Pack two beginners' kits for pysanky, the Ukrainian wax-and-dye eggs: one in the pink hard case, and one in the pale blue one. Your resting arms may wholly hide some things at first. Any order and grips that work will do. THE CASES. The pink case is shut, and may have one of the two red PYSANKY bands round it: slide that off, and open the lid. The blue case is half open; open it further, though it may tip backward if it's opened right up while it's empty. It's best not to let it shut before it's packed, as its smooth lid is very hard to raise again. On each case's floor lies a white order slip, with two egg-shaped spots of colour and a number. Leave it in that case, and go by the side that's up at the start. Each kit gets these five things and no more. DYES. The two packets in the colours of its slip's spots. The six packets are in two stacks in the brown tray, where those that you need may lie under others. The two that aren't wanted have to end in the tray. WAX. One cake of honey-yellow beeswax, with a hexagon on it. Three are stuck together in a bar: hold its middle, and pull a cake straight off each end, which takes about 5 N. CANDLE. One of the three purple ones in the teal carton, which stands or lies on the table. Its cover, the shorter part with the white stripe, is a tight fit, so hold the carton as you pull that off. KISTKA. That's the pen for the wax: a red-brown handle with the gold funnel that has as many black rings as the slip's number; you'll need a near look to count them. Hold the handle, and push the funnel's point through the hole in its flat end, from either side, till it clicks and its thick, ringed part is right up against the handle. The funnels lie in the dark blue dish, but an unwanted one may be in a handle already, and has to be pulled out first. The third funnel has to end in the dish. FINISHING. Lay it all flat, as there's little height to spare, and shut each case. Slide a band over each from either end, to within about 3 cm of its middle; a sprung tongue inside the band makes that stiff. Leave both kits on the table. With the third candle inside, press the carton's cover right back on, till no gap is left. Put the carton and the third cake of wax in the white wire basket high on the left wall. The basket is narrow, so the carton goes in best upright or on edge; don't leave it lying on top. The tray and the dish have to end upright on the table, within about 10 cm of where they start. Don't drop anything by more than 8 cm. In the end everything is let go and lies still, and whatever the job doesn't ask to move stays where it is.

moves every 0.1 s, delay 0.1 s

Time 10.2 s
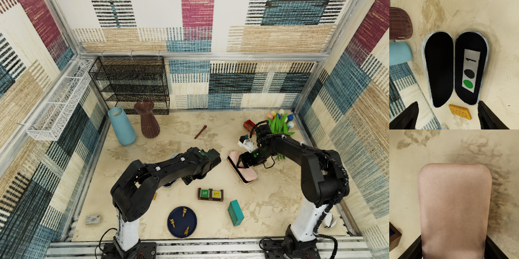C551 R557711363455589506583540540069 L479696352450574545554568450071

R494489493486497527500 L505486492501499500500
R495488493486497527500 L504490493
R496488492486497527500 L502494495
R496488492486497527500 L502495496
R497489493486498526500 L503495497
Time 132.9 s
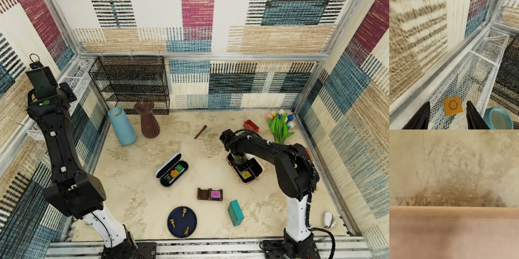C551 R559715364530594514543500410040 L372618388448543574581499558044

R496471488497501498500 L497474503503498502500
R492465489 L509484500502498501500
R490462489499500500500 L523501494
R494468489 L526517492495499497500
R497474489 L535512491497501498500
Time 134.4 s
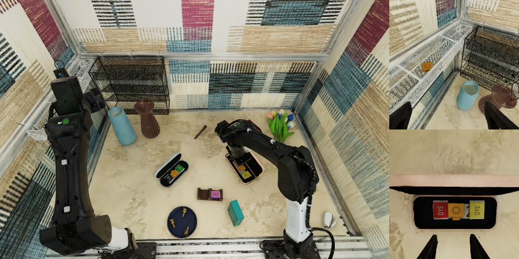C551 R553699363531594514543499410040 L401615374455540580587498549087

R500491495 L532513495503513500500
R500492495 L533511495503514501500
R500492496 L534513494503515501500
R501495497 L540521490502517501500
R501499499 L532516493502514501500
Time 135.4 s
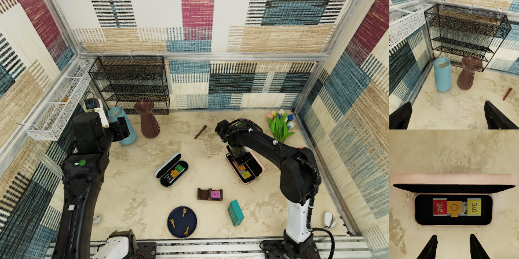C551 R553697362530594514543500409040 L426629361482538591598495521087

L534515493503515501500
L541522489502517501500
L532516492502514502500
L531514492502513502500
L533516492503514501500
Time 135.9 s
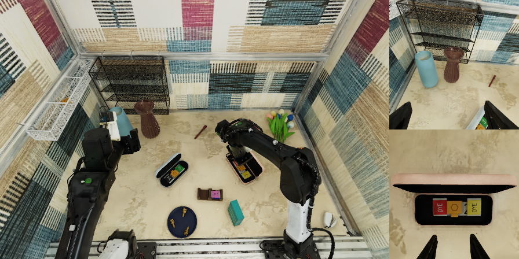C551 R553697362531594514543500410040 L437635355497536593600494506087

L540522488502517501500
L529517492502512501500
L530515492503513501500
L533516491503514501500
L540522487503516501500
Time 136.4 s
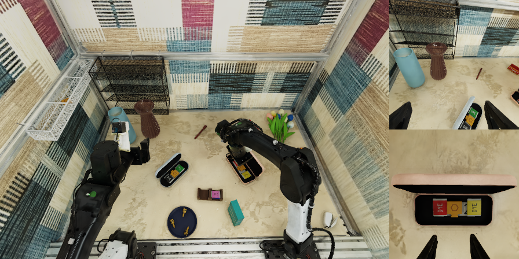C551 R553697362531594515543500410040 L448640350511534593599493490087

L529516491502512501500
L528514492503511501500
L530514491504511501500
L539520487504515501500
L529516491503511500500
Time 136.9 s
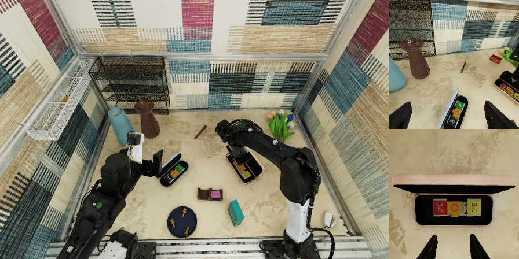C551 R553697362531594515543500410040 L461647343529532590596493472087

L527513492504510500500
L530512490504511499500
L539517486504514499500
L529515490503510499500
L528513491504510499500
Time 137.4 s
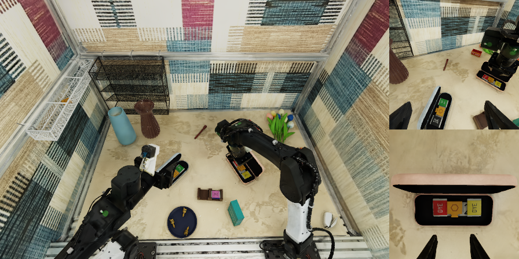C551 R553697362531594514543500410040 L474652337545529584589494455087

L531512489505511498500
L538515485505514498500
L530512488504511498500
L529511489504510498500
L533512487504511498500
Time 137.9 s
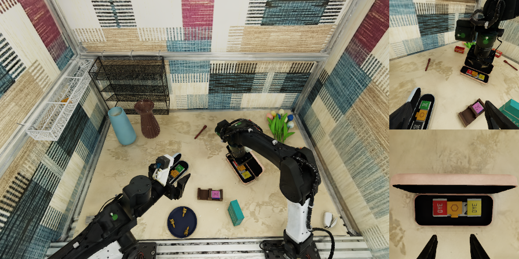C551 R553697362531594514543500410040 L485657331558526577581494441087

L540518483504514498500
L531515487503511499500
L530514487504511498500
L532512485504512497500
L538516480505516498500
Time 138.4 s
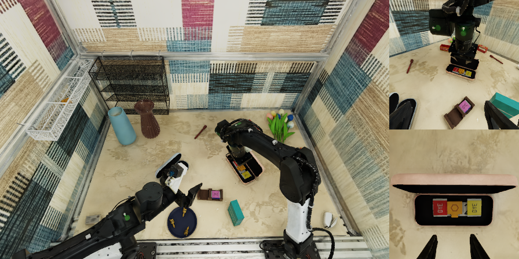C551 R553697362531594514543500410040 L497664326569525568571494430087

L540517479505516498500
L541517478505517498500
L536513479505516497500
L535512478505516497500
L536511477506517496500
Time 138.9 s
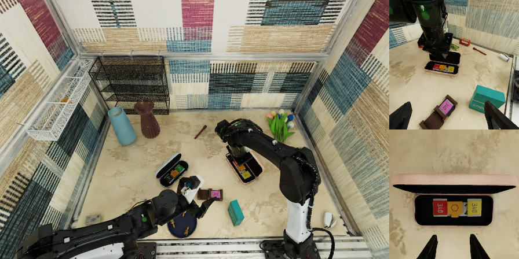C551 R553697362531594514543500410040 L511673319579525555558495419087

L533512478505516497500
L532516477505516498500
L530513477505515498500
L526512478504514498500
L522511481504512498500
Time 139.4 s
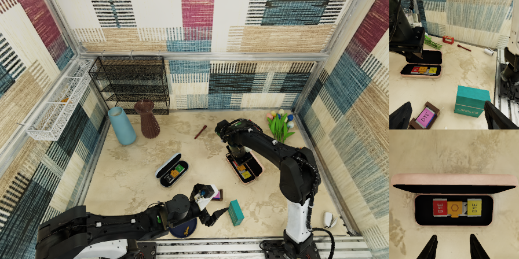C551 R553697362531594514543500410040 L523680312587525542544497410087

L519506483504511497500
L518506484504510498500
L514504486503509498500
L513502487503508498500
L512500489503507498500
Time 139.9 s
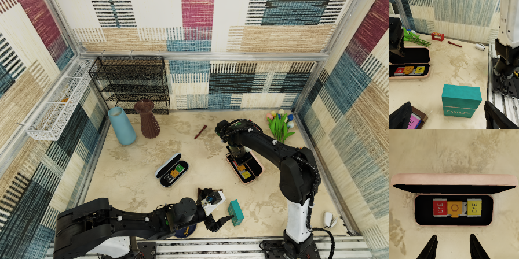C551 R553697362531594514543500410040 L529685309590526535536497407087

L512501489503507499500
L512502489503507499500
L510502490503506499500
L509503489503506499500
L509502490503506499500
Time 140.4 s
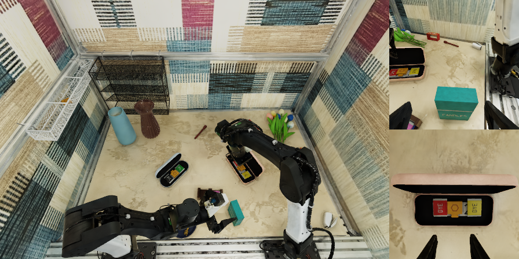C551 R553697362531594514543500410040 L531687307591526531533498406087

L508501491502505499500
L506500492502505499500
L505499492502505499500
L504499492502504499500
L504499493502504499500
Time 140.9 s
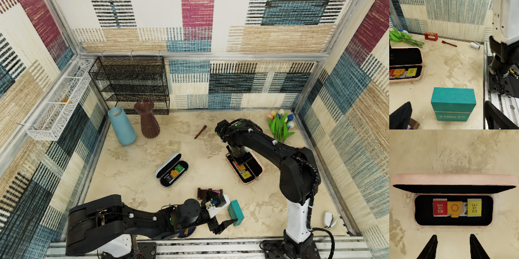C551 R553697362531594514543500410040 L532687307592526530532498405087

L504499493502504499500
L503500494502503500500
L502500496
L501500498
hold
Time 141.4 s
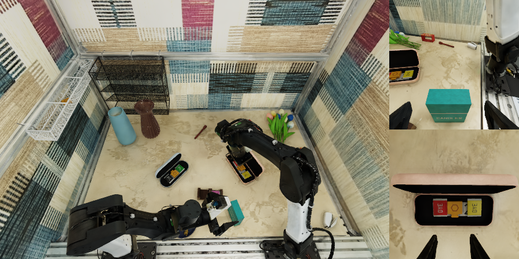C551 R553697362531594514543500410040 L533687305593525528529499404087

hold
hold
L502503501
L503505502500500501500
L506511504499500503500
L509515505499500504500
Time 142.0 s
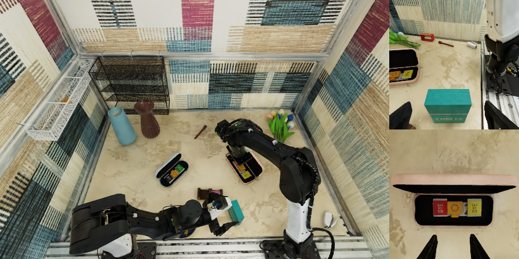C551 R553697362531594514543500410040 L534688305593526527528500404087

L511517505499500505500
L509516504498499504500
L507513504499499503500
L504509504499499503500
L504508504
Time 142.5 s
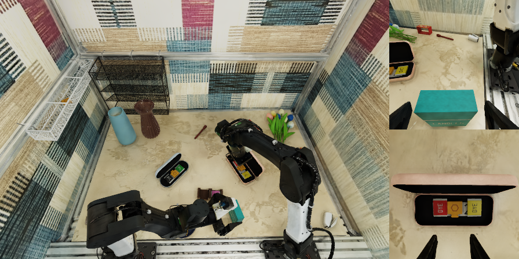C551 R553697362531594514543500410040 L538694306591531526528500404087

L504507504499499502500
L503510503499499503500
L502509503499499503500
L501508503
L501508503499499503500
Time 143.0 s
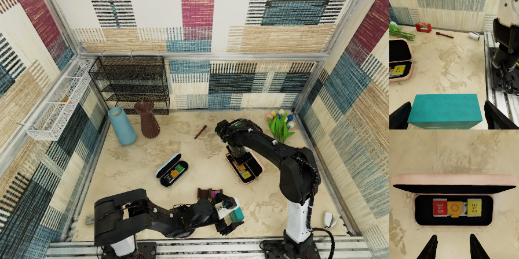C551 R553697362531594514543500410040 L540696307591533526528500404087

L500508502
L499506502
L498506502
L497507501
L497507501
L497507501
L497507501
L497506501
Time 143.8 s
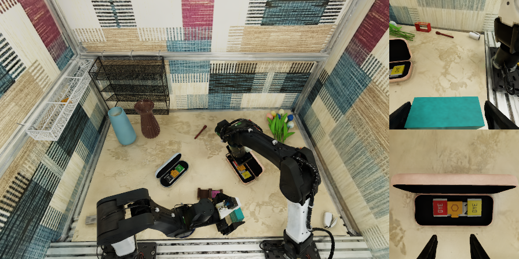C551 R553697362531594514543500410040 L541697307591533526528500404087

L498505501
L498503501
L499502501
hold
hold
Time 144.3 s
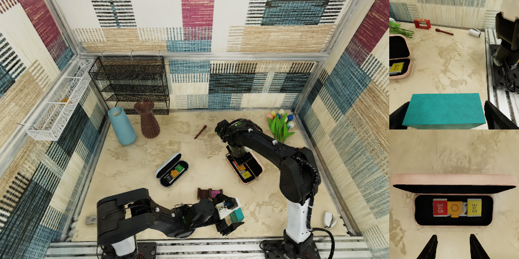C551 R553697362531594514543500410040 L541698307590535526528500404087

hold
L500500500500500500494
L500500500500500500494
L500500500500500500488
L500500500500500500488
L500500500500500500488
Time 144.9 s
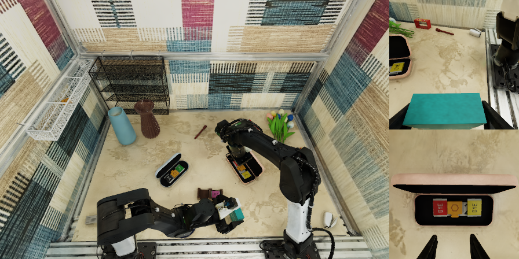C551 R553697362531594514543500410040 L541698307590535526528500404076

L500500500500500500488
L500500500500500500488
L500500500500500500494
L500500500500500500494
L497501500499500502494
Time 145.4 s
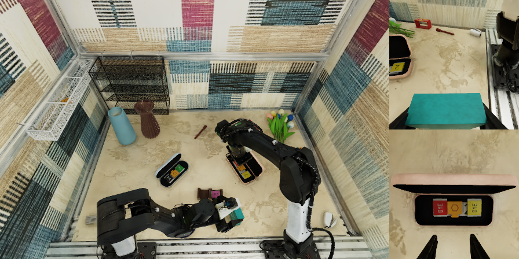C551 R553697362531594514543500410040 L541698307590535526528500404069

L495503500498499505504
L490492502497497505500
L485481504497494505500
L473480506496491504500
L464481509496488503500
